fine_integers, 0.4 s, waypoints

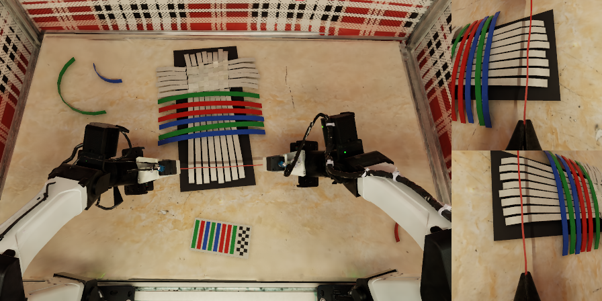R 302 -127 81, 27 65 -71, 94 0 35, 1. L 288 149 82, 32 -62 -72, -94 -8 -34, 1. Camera -2 8 859, 40 -1 -92, -1 -100 1
30178,-12740,8136,-17779,-20329,-10529,55,28809,14947,8233,18886,-19640,10615,64

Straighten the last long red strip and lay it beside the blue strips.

35276,-11649,5761,-17067,-21470,-12951,0,33148,16174,5913,18964,-20634,13373,0
